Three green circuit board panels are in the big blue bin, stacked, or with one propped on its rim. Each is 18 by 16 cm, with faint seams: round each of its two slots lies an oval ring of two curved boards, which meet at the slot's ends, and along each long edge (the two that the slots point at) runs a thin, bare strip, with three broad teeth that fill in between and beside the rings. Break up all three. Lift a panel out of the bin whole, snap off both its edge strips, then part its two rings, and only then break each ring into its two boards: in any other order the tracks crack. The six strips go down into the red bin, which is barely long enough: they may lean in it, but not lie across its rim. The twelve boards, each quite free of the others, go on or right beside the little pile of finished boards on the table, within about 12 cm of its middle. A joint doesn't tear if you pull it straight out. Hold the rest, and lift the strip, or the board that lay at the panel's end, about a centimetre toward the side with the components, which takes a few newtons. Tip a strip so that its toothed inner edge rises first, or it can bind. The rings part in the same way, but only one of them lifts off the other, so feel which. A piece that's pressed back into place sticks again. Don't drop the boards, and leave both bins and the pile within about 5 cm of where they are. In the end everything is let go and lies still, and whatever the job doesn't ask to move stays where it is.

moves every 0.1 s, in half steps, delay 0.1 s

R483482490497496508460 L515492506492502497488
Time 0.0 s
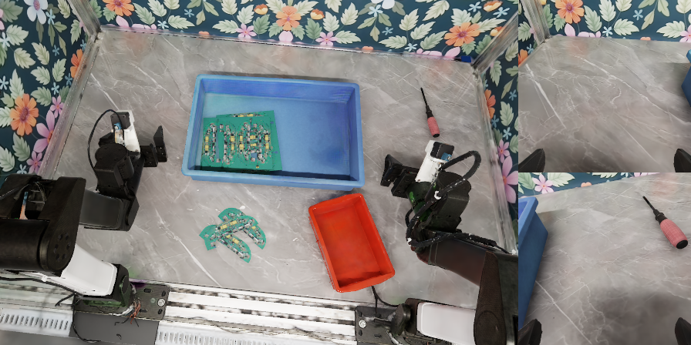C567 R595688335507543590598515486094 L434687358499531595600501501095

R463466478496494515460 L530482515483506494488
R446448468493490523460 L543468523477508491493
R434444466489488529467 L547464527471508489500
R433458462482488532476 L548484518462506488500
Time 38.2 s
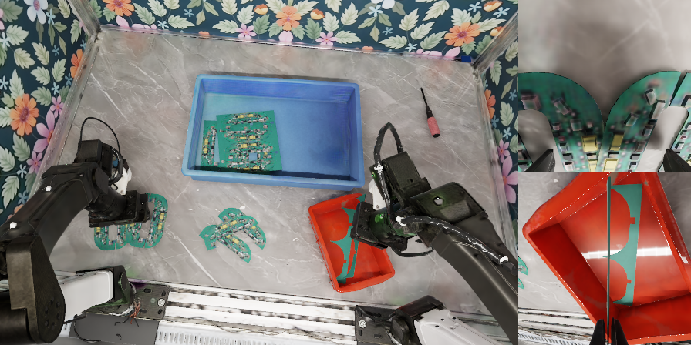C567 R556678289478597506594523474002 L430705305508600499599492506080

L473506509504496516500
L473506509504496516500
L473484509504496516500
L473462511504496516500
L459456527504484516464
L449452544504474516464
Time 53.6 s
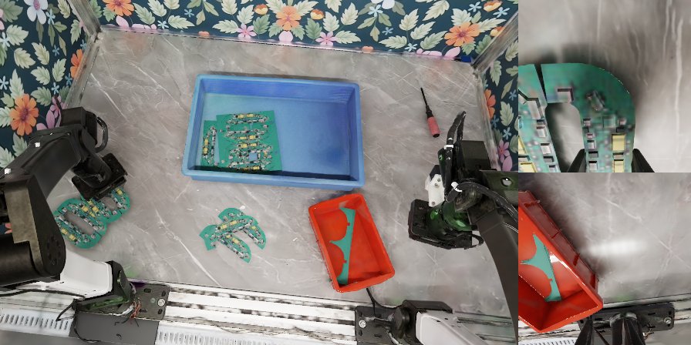C567 R584670286500600500596500473018 L418703323499600500577501564033

L499524488
L501522488494502503514
L500522486494502503512
L500520486494502503509
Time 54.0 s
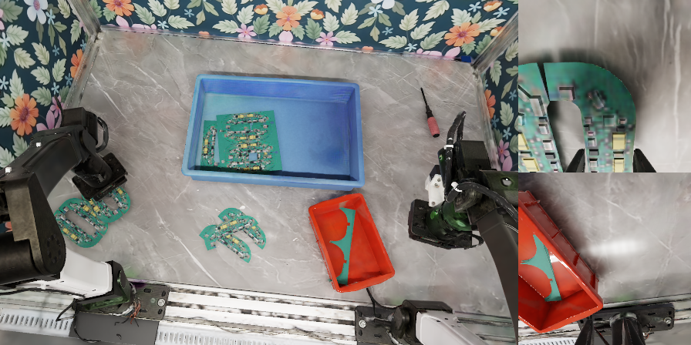C567 R584670286500600500596500473018 L418704323499600500577500564044

L501516488494502501500
L499510494
L498504498
L500480498
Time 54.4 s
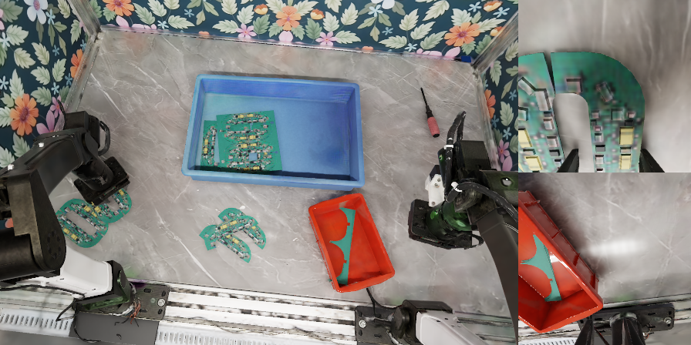C567 R584670286500600500596500473018 L418706321499600498577502564044

L500458496
L504450481500512500500
L508446467502524500500
L512460450504536500500
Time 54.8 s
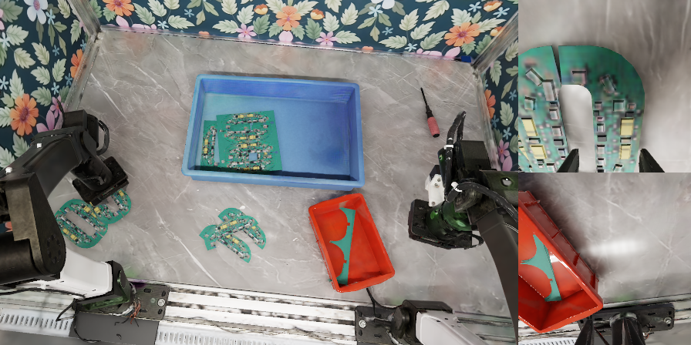C567 R584670286500600500596500473018 L418702320499600498579502561044

L515478440500540498500
L513494440496536496500
L513494454498534496500
L510494465500530496500
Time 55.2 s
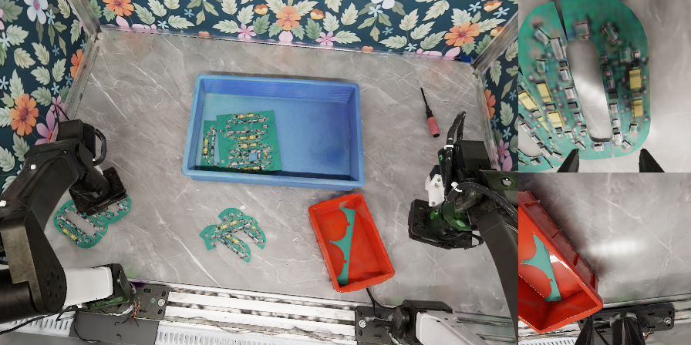C567 R584670286500600500596500473018 L420700312499600498588502547044

L510492469502526496500
L509492473502522496500
L508492481500562496500
L507492489500604496500
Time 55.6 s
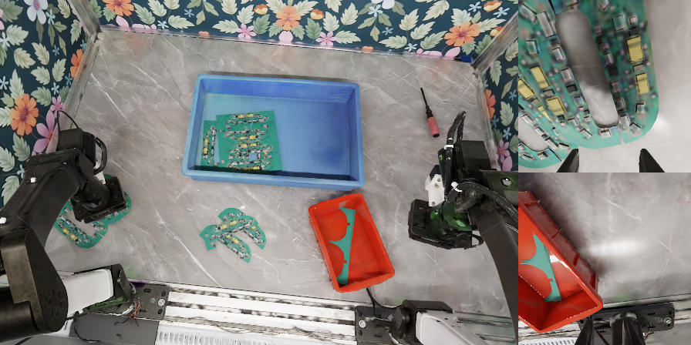C567 R584670286500600500596500473018 L420700308499600499594502535044

L505494493500638496500
L505494495500656496500
L505494495500664496500
L505494495500670496500
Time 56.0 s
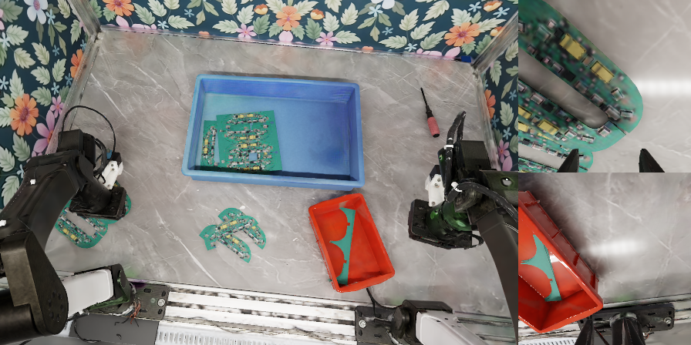C567 R584670286500600500596500473018 L420700307499600498595500469044

L505492495500624496500
L505494495502580496500
L505500495502542496500
L505504495502522496500
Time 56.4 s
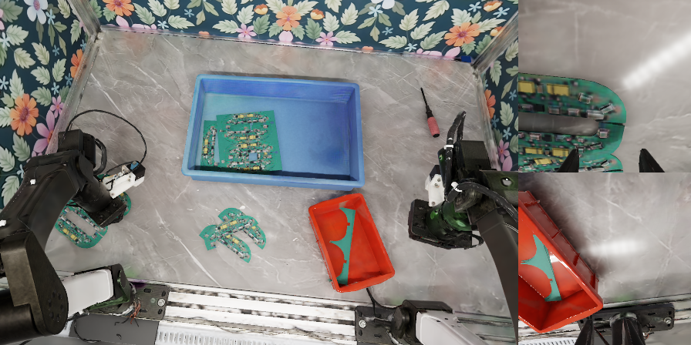C567 R584670286500600500596500473018 L420700306499600498569499427044

L504510498502512498500
L504512502504506498500
L504508504504504498500
L505502505504504496500
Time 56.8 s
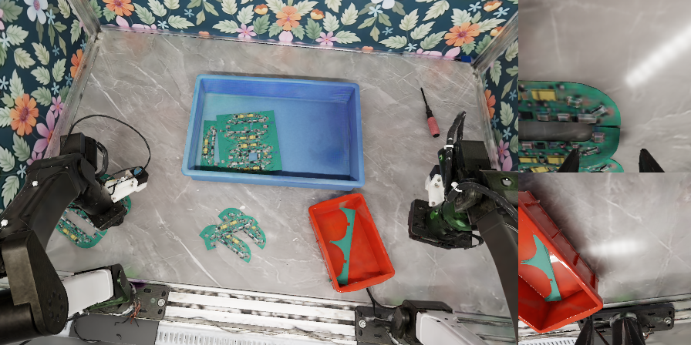C567 R584670286500600500596500473018 L420702305498600498566499425044

L505498505504504496500
L504498504
L504498504
L504498502
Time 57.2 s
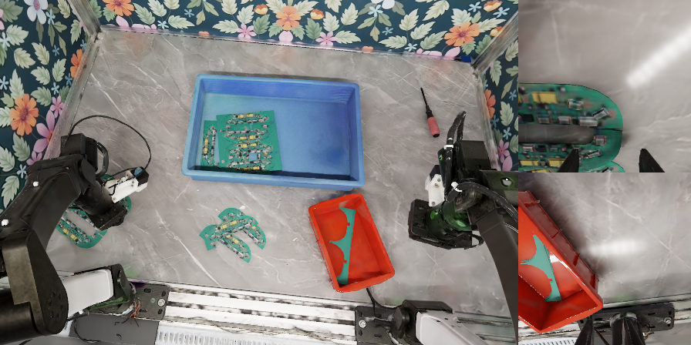C567 R584670286500600500596500473018 L420702305498600498565500424044

L506498501
L506498501
L506498501
L504498502
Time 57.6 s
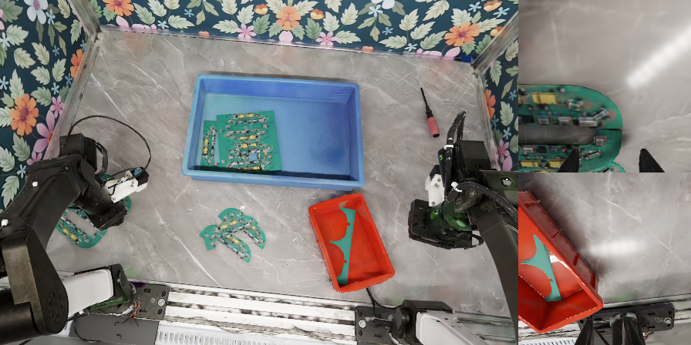C567 R584670286500600500596500473018 L420702305499600499565499424044

hold
hold
hold
hold
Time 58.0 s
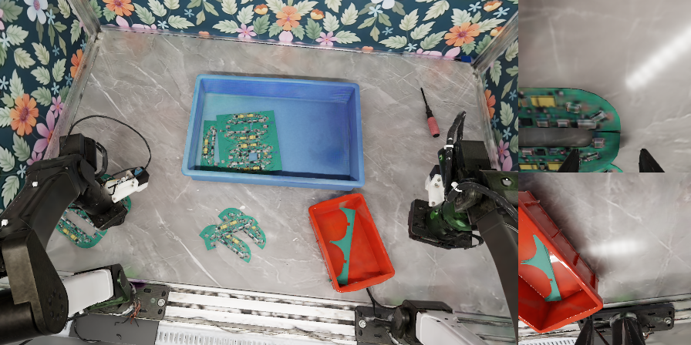C567 R584670286500600500596500473018 L420702306500600499565499424044

L502508502500504500500
L505516505500506502500
L504516504500506502500
L504514502
L502510502
L502508500
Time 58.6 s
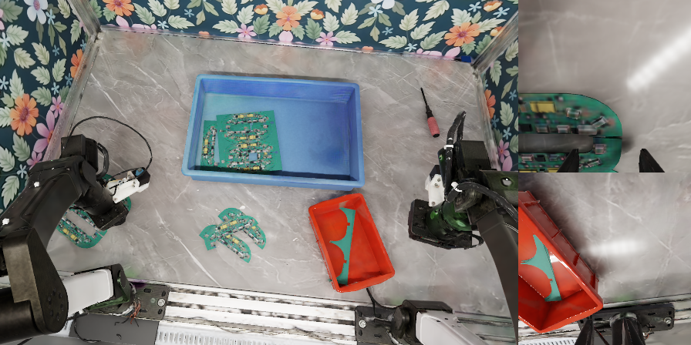C567 R584670286500600500596500473018 L421703306500600500564500423044

L502514500
L502518498
L500522498
L500522500
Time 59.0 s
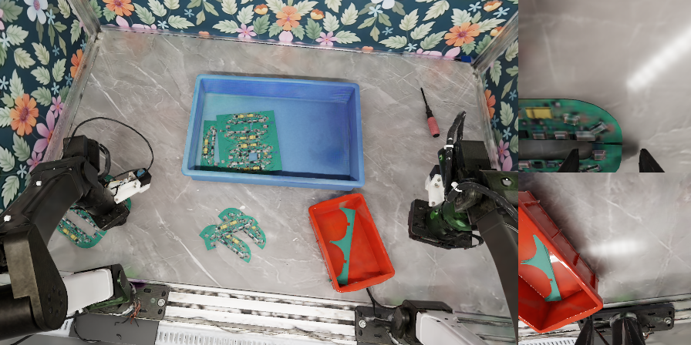C567 R584670286500600500596500473018 L421705306500600499563499423044

L498516502
L498510502
L498508500498502500471
L498508500498502500471
